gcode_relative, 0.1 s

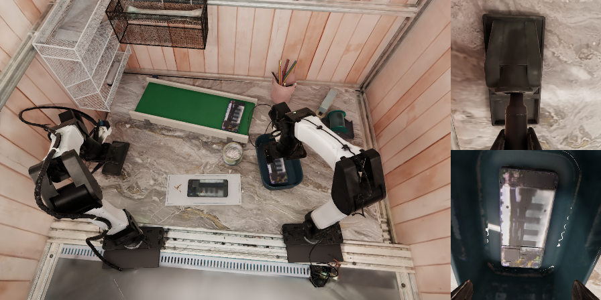R 247 -214 98, -2 -1 -100, 15 -99 0, 90. L 277 426 76, 14 -5 -99, -14 -99 3, 18. Camera -151 0 942, 46 -2 -89, -3 -100 0

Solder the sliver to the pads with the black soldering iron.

T1 G91 G1 X0.0 Y0.0 Z0.0 A0.0 B0.0 C0.0 S90.3
T2 G91 G1 X0.5 Y0.3 Z0.0 A0.0 B0.0 C0.0 S0.0
